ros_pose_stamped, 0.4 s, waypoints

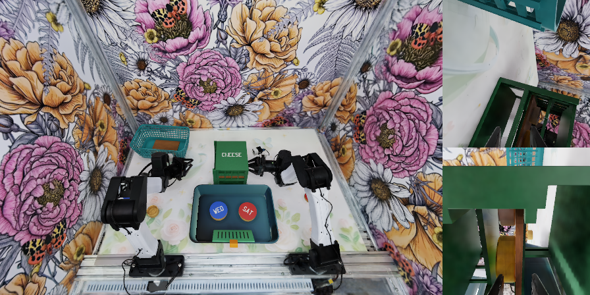R 416 -67 84, 5 100 -1, 0 -1 -100, 25. L 424 205 103, 67 -62 -41, 34 -23 91, 27. Camera -133 47 886, 64 1 -77, -1 -100 -2
right_pose: {position: {x: 0.4164, y: -0.0669, z: 0.0837}, orientation: {x: -0.709, y: 0.019, z: -0.018, w: 0.705}}
right_gripper: {position: 0.0252}
left_pose: {position: {x: 0.4239, y: 0.2048, z: 0.1030}, orientation: {x: 0.758, y: 0.359, z: 0.204, w: 0.506}}
left_gripper: {position: 0.0266}

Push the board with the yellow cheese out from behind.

right_pose: {position: {x: 0.4182, y: -0.0674, z: 0.0840}, orientation: {x: -0.710, y: 0.021, z: -0.019, w: 0.704}}
right_gripper: {position: 0.0248}
left_pose: {position: {x: 0.4071, y: 0.1710, z: 0.1124}, orientation: {x: 0.725, y: 0.221, z: 0.198, w: 0.622}}
left_gripper: {position: 0.0257}
